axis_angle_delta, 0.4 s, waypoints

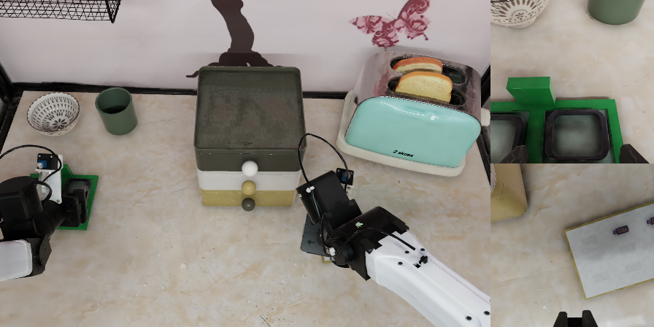R 338 -159 104, 44 -4 -90, -18 -98 -4, 13. L 459 355 37, 82 -3 -57, -4 -100 0, 62. Camera 5 0 867, 54 -1 -84, 1 -100 2

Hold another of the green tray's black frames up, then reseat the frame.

right position: -1.0 1.0 1.2; rotation: 0.34 0.90 -0.26 4.6; gripper: 0.0
left position: 0.9 0.0 0.3; rotation: -0.24 -0.90 0.35 2.5; gripper: 6.3
